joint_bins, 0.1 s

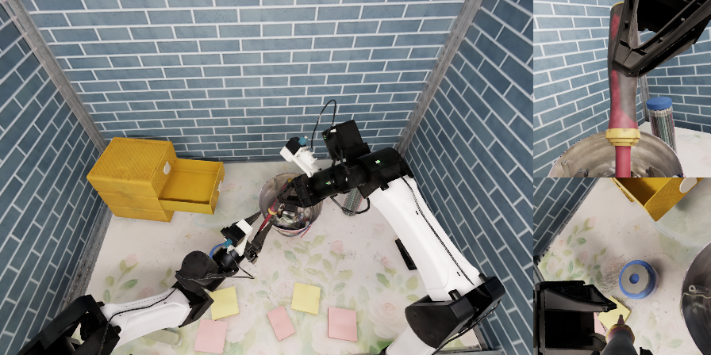R joints 23 98 114 -71 -38 -1, 326 -59 336, 19 75 -64, 64 -59 -50, 22. L joints -45 87 33 68 2 11, 302 -5 272, 66 -72 23, -69 -70 -19, 36. Camera -57 -2 861, 65 -2 -76, -5 -100 -1

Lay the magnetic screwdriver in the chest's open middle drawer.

128 128 128 128 128 128 0 128 130 130 128 128 128 97
